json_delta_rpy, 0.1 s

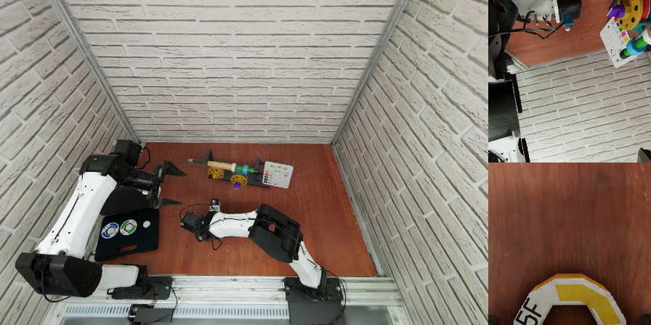R 228 61 23, 47 -1 -88, -1 -100 1, 92. L 242 153 306, 10 -82 -56, 98 -2 22, 92. Camera -112 -58 881, 63 0 -78, 1 -100 0

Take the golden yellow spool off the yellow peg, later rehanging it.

{"right": {"position": {"x": 6.5, "y": 0.4, "z": 9.9}, "rotation": {"roll": 0.3, "pitch": -3.4, "yaw": 1.1}, "grip": 1.00}, "left": {"grip": 1.00}}
